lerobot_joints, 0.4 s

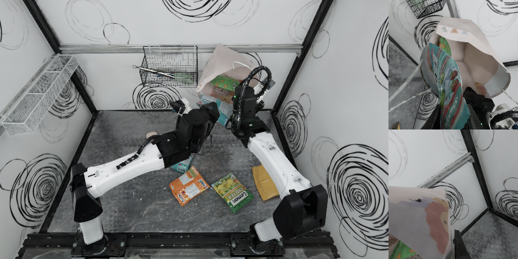R joints 16 84 79 -2 43 32, 452 -290 407, 89 -45 -9, -44 -78 -45, 4. L joints -63 108 106 -6 -39 -78, 356 -126 408, 92 -38 -11, -1 -30 95, 28. Camera -128 -61 879, 64 0 -77, -1 -100 0
{"right_j1.pos": 16.0, "right_j2.pos": 83.9, "right_j3.pos": 79.3, "right_j4.pos": -2.3, "right_j5.pos": 42.6, "right_j6.pos": 31.6, "right_grip.pos": 4, "left_j1.pos": -62.5, "left_j2.pos": 107.7, "left_j3.pos": 105.9, "left_j4.pos": -6.1, "left_j5.pos": -39.0, "left_j6.pos": -78.1, "left_grip.pos": 30}

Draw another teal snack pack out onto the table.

{"right_j1.pos": 15.9, "right_j2.pos": 83.7, "right_j3.pos": 78.8, "right_j4.pos": -3.1, "right_j5.pos": 42.3, "right_j6.pos": 31.6, "right_grip.pos": 2, "left_j1.pos": -65.5, "left_j2.pos": 101.9, "left_j3.pos": 102.1, "left_j4.pos": -4.2, "left_j5.pos": -41.2, "left_j6.pos": -78.0, "left_grip.pos": 27}
